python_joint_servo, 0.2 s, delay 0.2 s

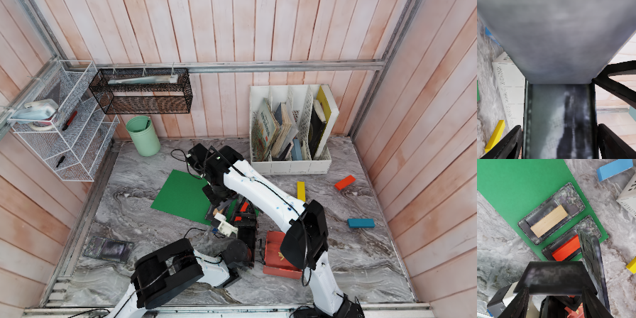R joints 43 120 123 -82 12 11, 347 -32 189, 27 -3 -96, 48 -86 16, 51. L joints -67 133 65 83 -55 -84, 330 -108 153, 97 -18 14, -12 13 98, 75. Camera -77 -55 889, 63 -4 -78, -9 -100 -2
right.servo_j([0.753, 2.102, 2.152, -1.426, 0.210, 0.192])
right.gripper.move(0.051)
left.servo_j([-1.161, 2.322, 1.126, 1.441, -0.967, -1.473])
left.gripper.move(0.075)

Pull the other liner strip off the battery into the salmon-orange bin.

right.servo_j([0.765, 2.126, 2.259, -1.498, 0.214, 0.202])
right.gripper.move(0.043)
left.servo_j([-1.160, 2.324, 1.130, 1.453, -0.966, -1.469])
left.gripper.move(0.058)
